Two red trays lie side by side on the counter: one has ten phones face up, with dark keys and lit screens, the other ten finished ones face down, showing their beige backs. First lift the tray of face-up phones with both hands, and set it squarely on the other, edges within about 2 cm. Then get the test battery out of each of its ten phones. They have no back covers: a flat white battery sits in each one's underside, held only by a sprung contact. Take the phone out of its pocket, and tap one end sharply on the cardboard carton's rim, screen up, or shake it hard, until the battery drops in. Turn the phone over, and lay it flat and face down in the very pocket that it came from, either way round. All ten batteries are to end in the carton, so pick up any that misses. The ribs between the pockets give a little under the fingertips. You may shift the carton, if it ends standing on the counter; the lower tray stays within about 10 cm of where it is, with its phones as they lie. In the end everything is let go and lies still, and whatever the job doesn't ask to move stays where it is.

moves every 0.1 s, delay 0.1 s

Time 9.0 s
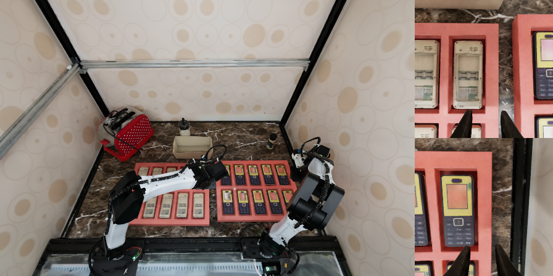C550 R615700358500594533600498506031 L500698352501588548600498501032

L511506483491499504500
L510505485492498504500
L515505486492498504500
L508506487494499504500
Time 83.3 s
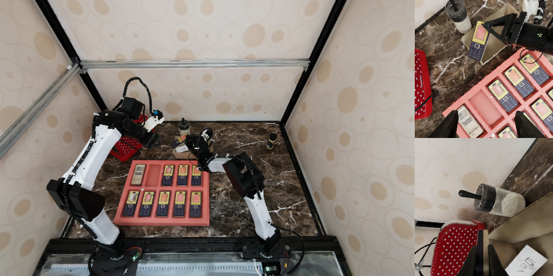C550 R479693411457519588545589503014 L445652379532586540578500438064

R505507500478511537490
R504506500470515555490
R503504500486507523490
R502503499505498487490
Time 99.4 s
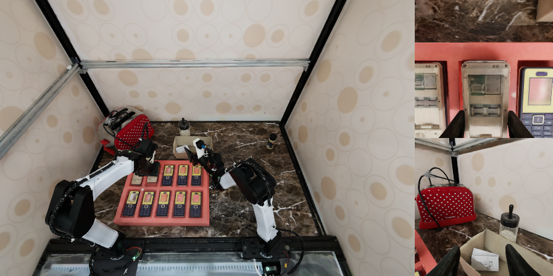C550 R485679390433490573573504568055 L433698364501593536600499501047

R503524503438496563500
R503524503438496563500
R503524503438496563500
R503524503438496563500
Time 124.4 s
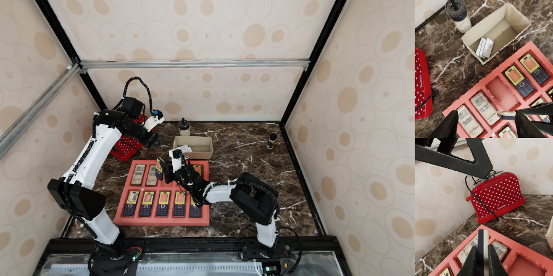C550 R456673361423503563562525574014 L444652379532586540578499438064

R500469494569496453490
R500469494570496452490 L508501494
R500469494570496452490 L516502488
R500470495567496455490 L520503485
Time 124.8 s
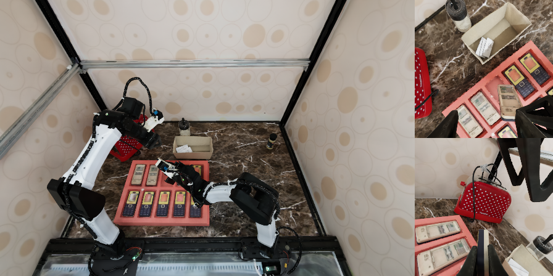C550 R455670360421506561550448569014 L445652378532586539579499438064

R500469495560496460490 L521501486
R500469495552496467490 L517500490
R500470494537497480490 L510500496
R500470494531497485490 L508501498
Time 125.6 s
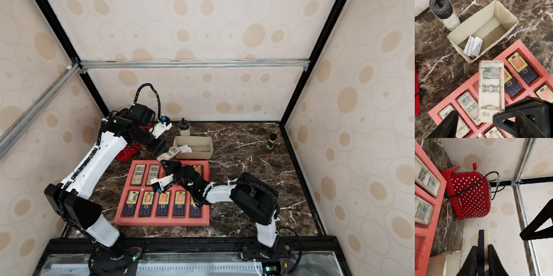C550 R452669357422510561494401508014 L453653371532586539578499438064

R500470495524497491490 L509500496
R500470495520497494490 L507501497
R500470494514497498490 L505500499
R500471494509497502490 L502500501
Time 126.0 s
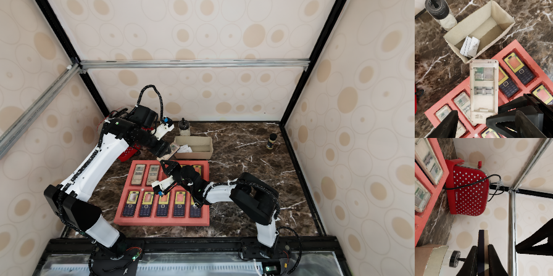C550 R452670357422511562479403491014 L455654370532586539578499438064

R500471494507497505490 L502500502
R500471495505497506490 L502500501
R500471495504497506490 L502500501
R500473495504498506490
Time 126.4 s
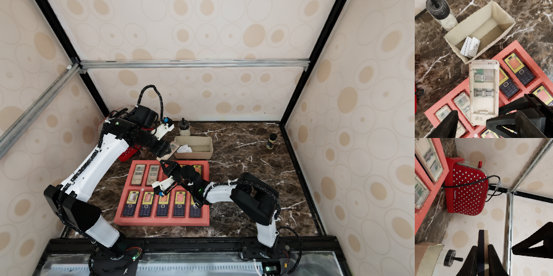C550 R452668356422510561477404486014 L456654370532586540579499438064

R500481497503499505490
R499492498501499503490
R498501499
R498503500
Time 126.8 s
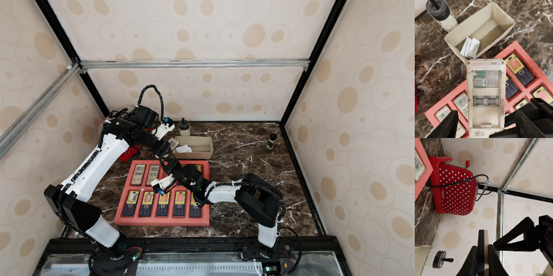C550 R452662355420503561483403482014 L456653370532586540579500438064

R499503500
R499503500
R499503500
R499503500
R499503501
R499503500
R499503500
R499503500
R499503501
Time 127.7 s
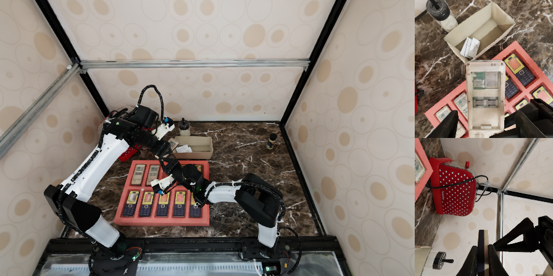C550 R452662355420503560483403483014 L456653370532586540579500438064

R500503501
R500503501
R500503501 L502511502499499501500
R500502501 L503522505498498502500
R500502501 L503520504498498502500
R500502501 L502510505
L502502506
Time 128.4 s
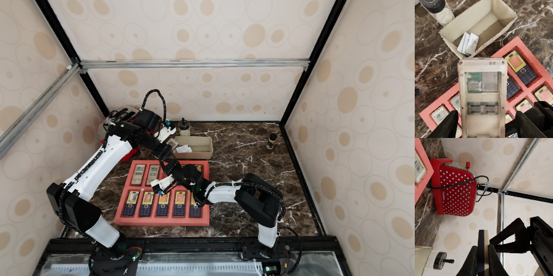C550 R452662355420504560483403483014 L457658370530587538579499439064

L501502505
L501503504
L501503503
L501503503499500500473
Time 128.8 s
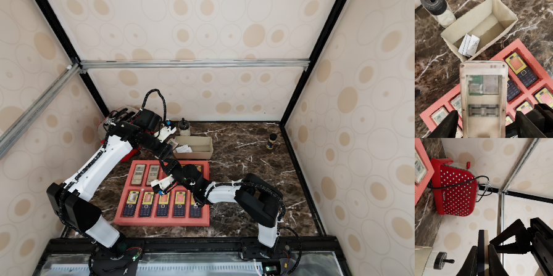C550 R452662355420504560483403483014 L457658370530587539579500439064

L500503502499500500473
L500501502500500500486
L501500501500500500490
L501500501500500500490
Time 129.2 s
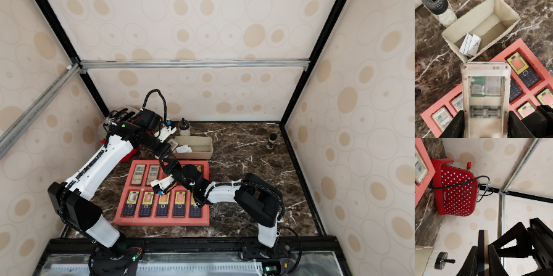C550 R452663355420504560483403484014 L457659371529587539580500440048

L501500501500500500490
R500498500501500500515
R500498500501500500515
R500498500501500500513
L500497499
L500495499
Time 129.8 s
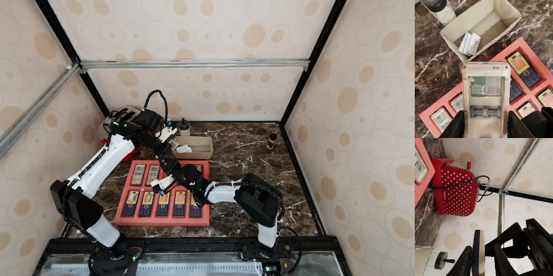C550 R452663355420504560483403484028 L457660371529588538580500440048

L500495499
R510499491500500500528 L499495499
R521499483500500500528 L499495499
R532499480500500502514 L499496498
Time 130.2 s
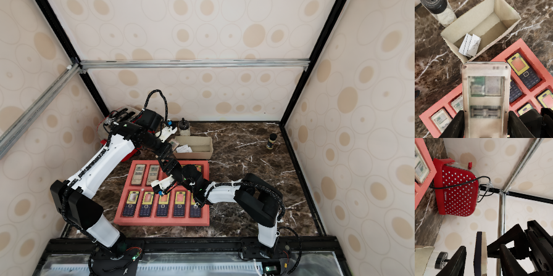C550 R453664354420506560481403484048 L457660372529587539580500440048

R538493480500500504500 L498497497
R535491492495502510500 L498497497
R533496503488503515500 L499497497
R534501512483504519500 L499499498
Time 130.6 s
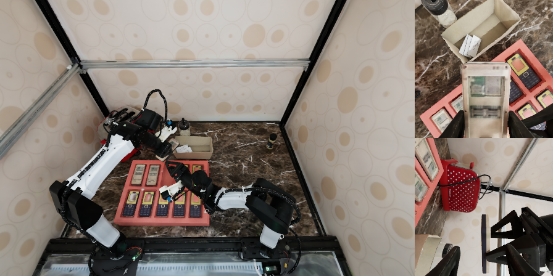C550 R462664349420504560484402486055 L457659372529587540580500440048

R536504515481503520500
R537503514480502522500 L498514497497493501490
R536499513480501523500 L497526496496486501490
R534500514480501524500 L496536495494480501490
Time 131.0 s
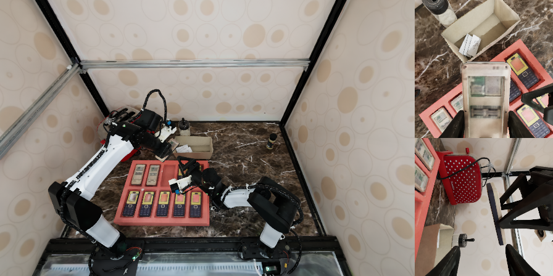C550 R474666357424502565500400503055 L457660370529587539581500442048

R532501514480500524500 L496539498495476500490
R523507517479500524500 L496536503497474500490
R514512520479500523500 L496535504499473500490
R506520524478500522500 L495534504499472500490
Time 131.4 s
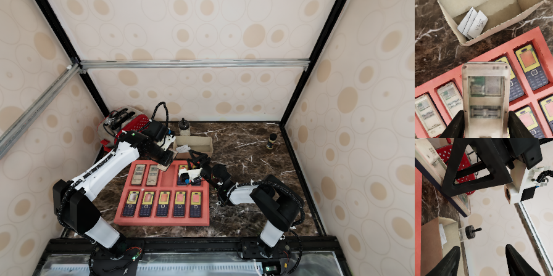C550 R484666365427497568522405520055 L455673367519592536591498459048

R502524529478500522500 L495535504499472500490
R502520532479501523500 L495532504498472500490
R503516532479502524500 L495530504498472501490
R503509520485501518500 L496523505498479501490
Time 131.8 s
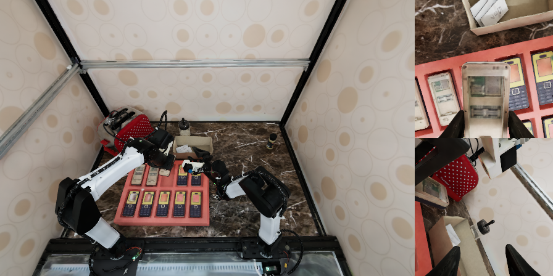C550 R486674376430498571540416537055 L454682365510592537598497483048

R502509518486500517500 L496528503498485502490
R502510517486500515500 L495531501498489502490
R502514519486500514500 L495533500498492503490
R503513513489500510500 L496526501498494503490
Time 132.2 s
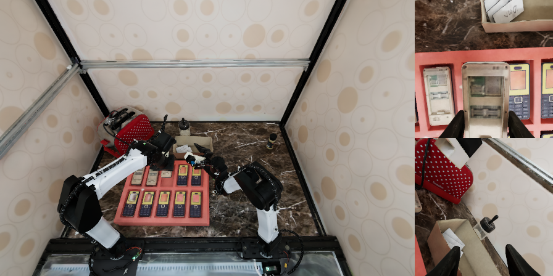C550 R487676383432496573553429546055 L453687365505593537600496497048

R502513510489500509500 L497524503499496503490
R501512509490500508500 L497523503499497503490
R501511510491500508500 L496525501499498503490
R502513510491500507500 L496524500499498503490
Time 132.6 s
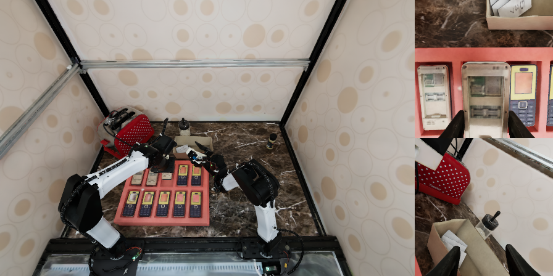C550 R487678387433496574559437550055 L453690365504593537600495500048

R503514508492500506500 L496523500499499503490
R502513508492500505500 L497522501499499503490
R502512508492500505500 L497521501499499503490
R502510506493500505500 L497520501499499503490
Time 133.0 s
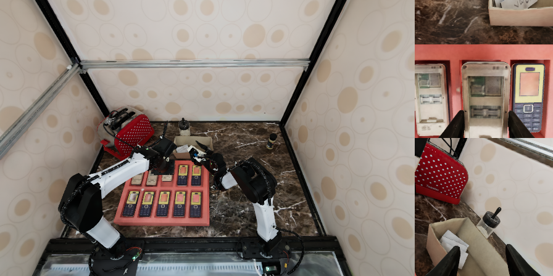C550 R488680390434496575563443553055 L452694364504593537600495501048

R502511504479499522500 L496518500498499503490
R502512501465498539500 L496516500498499503490
R501510501454497553500 L496515500498499503490
R501509501449497561500 L496515500498499503490
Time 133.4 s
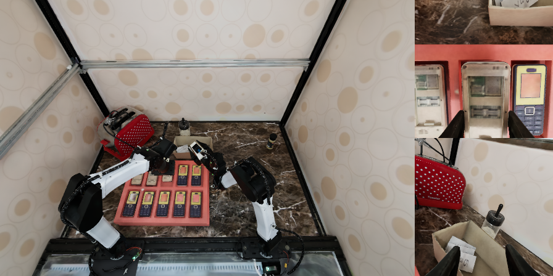C550 R488681392434495575573468561055 L452695364504593537600495501048

R502510501446497564500 L496515499498499504490
R502510500444497566500 L496512499498499503490
R502510500444497567500 L497507500
R502510500443497567500 L499502501
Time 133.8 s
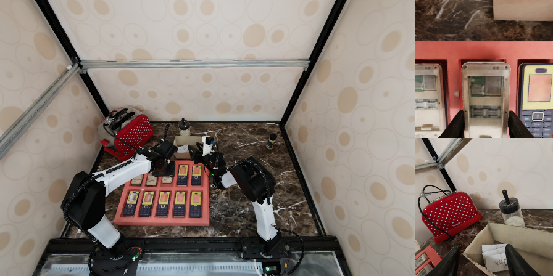C550 R489684393437493577567544560055 L452698364502594535600497501048

R502510500443497567500
R502510500443497567500
R502510500458498548500
R502510500473499529500
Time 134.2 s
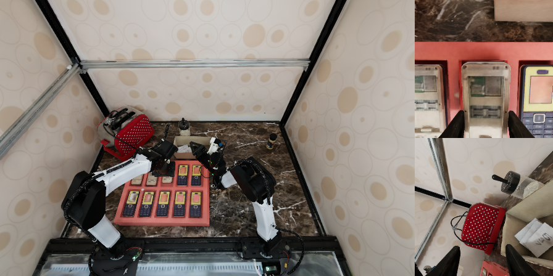C550 R487687392440493579520595523055 L452698364502593536600498501048

R502510500485499514500
R502510500491499507500
R502510500494500503500
R502510500495500501500
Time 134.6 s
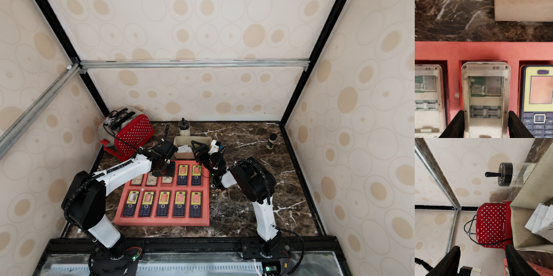C550 R487687391440494580501600508055 L452698364502593536600498501048

R502510500496500500500
R501509500
R501508499
R500506499
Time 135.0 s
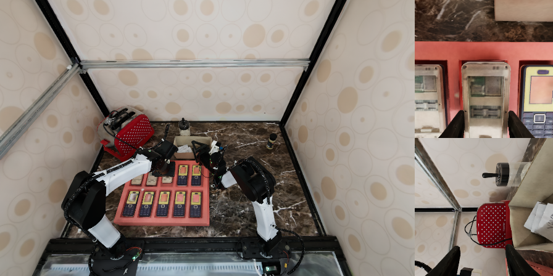C550 R487689392441495580499600505055 L452698364502593536600498501048

R500504499
R500503499
R500502499
hold
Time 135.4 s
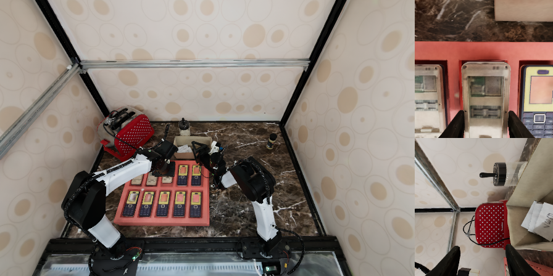C550 R487690391440497580500600504055 L452698364502593536600498501048

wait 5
L499500499
L498500498
L498500498
L498500498
L498506497498501502490
L498513497496501503490
L498512497496501503490
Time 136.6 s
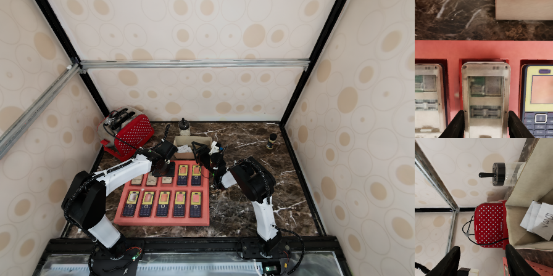C550 R487690391440497580501600504055 L451699364501594535600498501048

L498509497497500502490
L499502498499501501514
L499499498500501501505
hold
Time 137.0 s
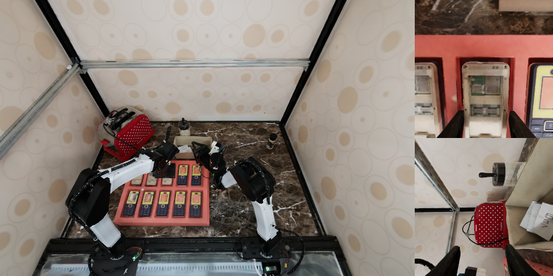C550 R487690391440497580501600504055 L451702364499595532600501502053

hold
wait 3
L500487499
L500474499
L514474500500500499500
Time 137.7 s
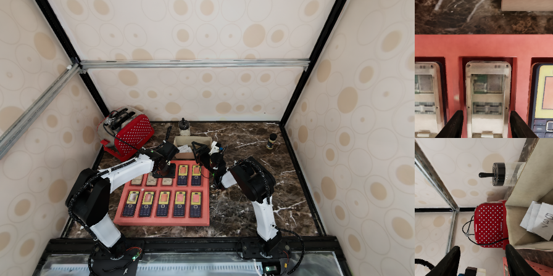C550 R487690391440497580501600504055 L450702363498595532600502502053

L528477501
L526486499
L525496498500498499509
L520502499499496500509
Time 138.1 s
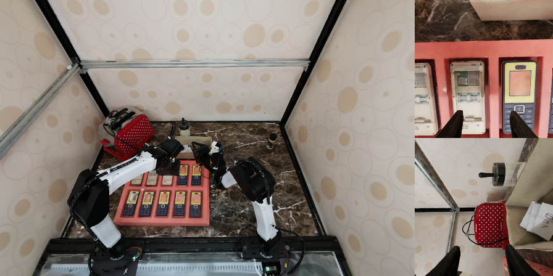C550 R487690391440497580501600504055 L458695363501594533600499499054

L522502501500496500505
L518499502501497500500
L514500503501497501500
L510502504501497501500
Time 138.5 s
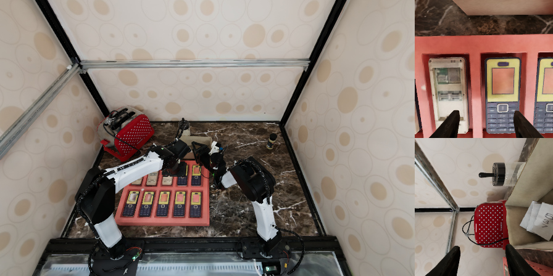C550 R487690391440497580501600504055 L464696363502595532600498499061

L510503504501497501500
L510504504502497501500
L511502505502497501500
L512501506502498500500
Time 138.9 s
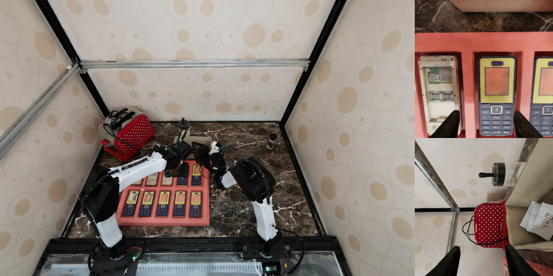C550 R487690391440497580501600504055 L466698362501595531600499500061

L512501507503498500500
L509501506503498500500
L507500506503498500500
L506498507503498500500
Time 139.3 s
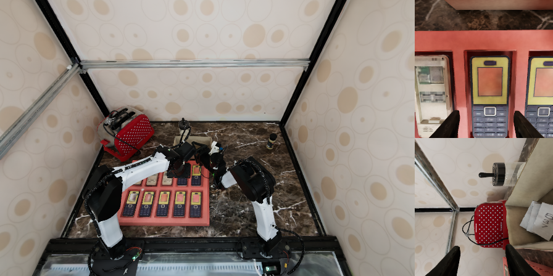C550 R487690391440497580501600504055 L468699362500595531600499500061

L505498507503498500500
L505498507502498500500
L505499507
L504499505
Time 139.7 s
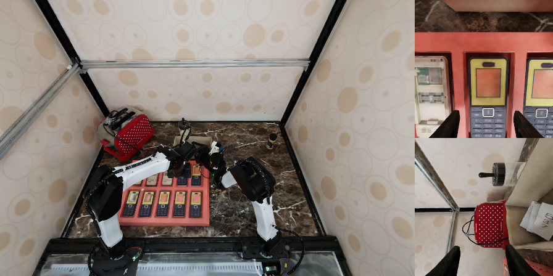C550 R487690391440497580501600504055 L469699363500595532600499501061

L501499502
hold
hold
hold
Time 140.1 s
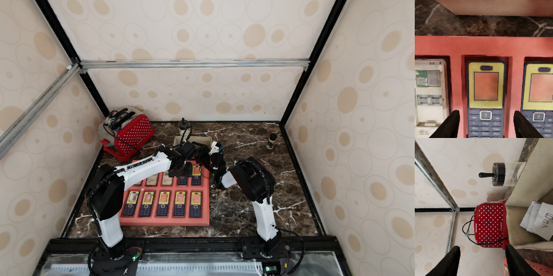C550 R487690391440497580501600504055 L470699363500594533600500502061

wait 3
L500504499
L499508499
L499513498
L498518497
L496522496
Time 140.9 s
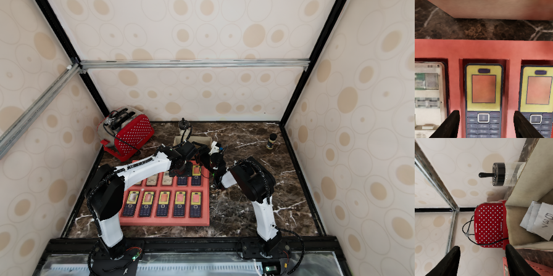C550 R487690391440497580501600504055 L470699364501594534600498503061

L497524496
L497523497
L498523497
L498531497
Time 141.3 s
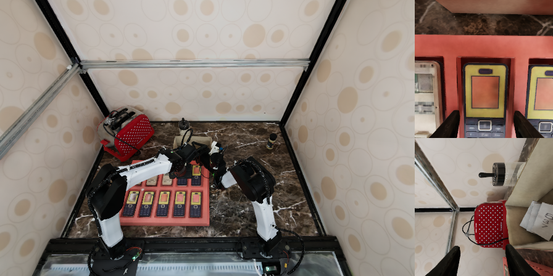C550 R487690391440497580501600504055 L470702364500594535600499502061

L498539497
L499537497498501500477
L499536497496501500477
L498521495495501500486
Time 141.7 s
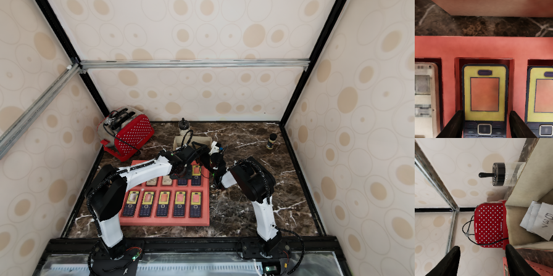C550 R487690391440497580501600504055 L471703364500593538600499502050

L496507495495500501490
L496503495495500501490
L496490495495500501490
L496477495495500501490
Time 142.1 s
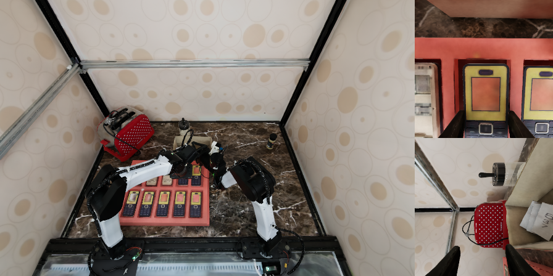C550 R487690391440497580501600504055 L471702364500593537600499502048

L496465495496500500490
L493461500496504500490
L487462501496508501490
L483470503496516501490
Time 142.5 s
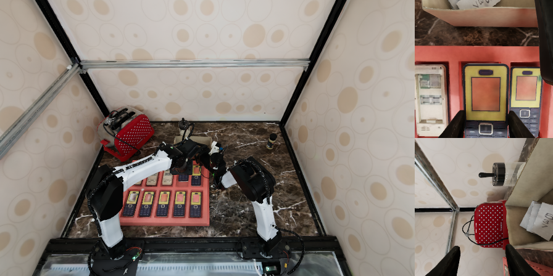C550 R487690391440497580501600504055 L472693365500593536600499501048

L484479503497523501490
L485484502498528501490
L488483504499531500490
L490481507500532499490
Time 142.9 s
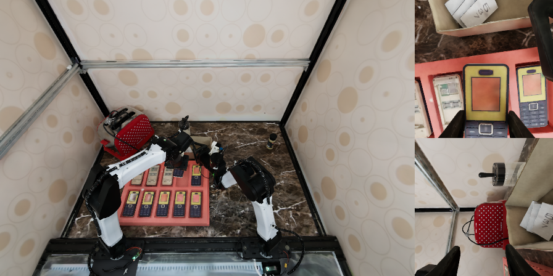C550 R487690391440497580501600504055 L467689369504594533599502484048

L490479509500533498490
L491478510501534497490
L492479510501534497490
R492500493500498500500 L492482509501534498490
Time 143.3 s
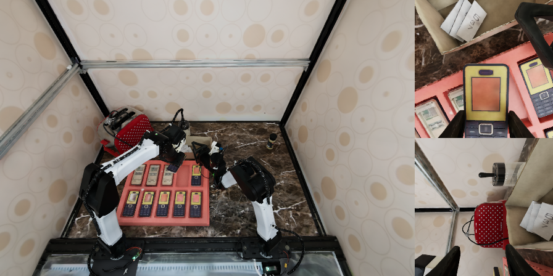C550 R487690391440497580501600504055 L464686374512595530591502458048

R483500487501495500500 L493484508500534498490
R478500483500494500500 L497490504499526498490
R477499481501493500500 L500498498498518499490
R480499483500494500500 L502502494497512499490
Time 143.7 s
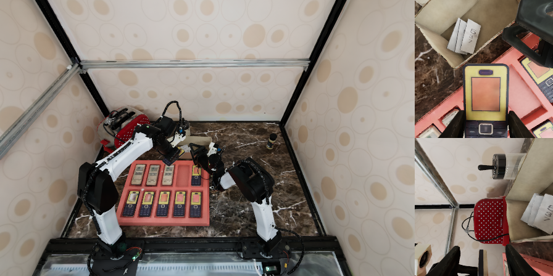C550 R483690388437497578501600504055 L461681378519594529578503437048

R488499490501497500500 L503501494497508498490
R490499491501497500500 L503500495498506497490
R491499492 L503499497498504497490
R491499492500497500500 L502499498499503497490
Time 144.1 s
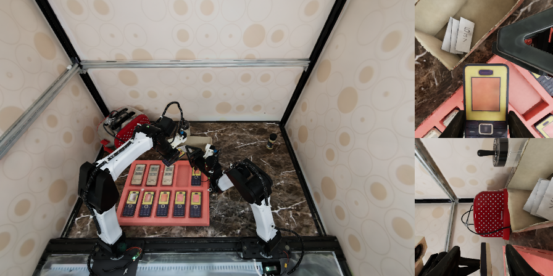C550 R479690385435497576500600504055 L462681377521594525573502432048

R491499491500497499500
R491499492
R491500492500497499500
R491499492
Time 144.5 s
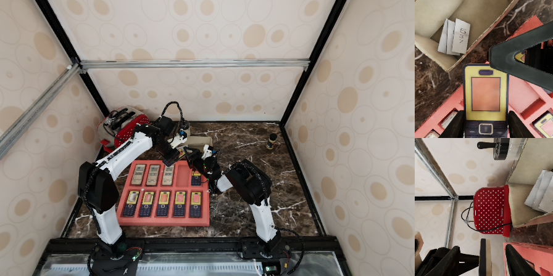C550 R477690383433497574500600505055 L462681377523594524572500430048

R494499495
R496499496
R498500497
R498500498
